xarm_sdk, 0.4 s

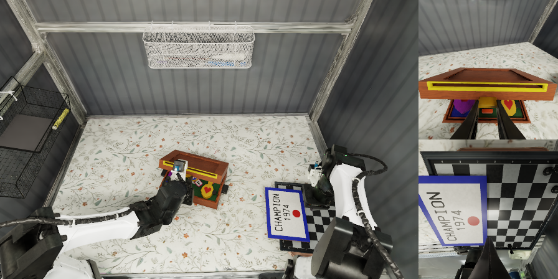R 204 -390 128, -1 0 -100, -12 -99 0, 0. L 305 25 153, 87 -28 -40, -29 -96 2, 30. Camera -122 -49 882, 63 -1 -77, -2 -100 0
right.set_servo_cartesian([204.3, -389.7, 127.6, -179.9, 0.8, -6.7])
right.set_gripper_position(0)
left.set_servo_cartesian([305.4, 25.2, 152.6, 176.4, -66.3, -13.8])
left.set_gripper_position(266)

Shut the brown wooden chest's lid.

right.set_servo_cartesian([204.1, -389.7, 127.4, -179.9, 0.9, -6.7])
left.set_servo_cartesian([280.0, 32.6, 74.1, 179.5, -59.6, -18.0])
left.set_gripper_position(215)
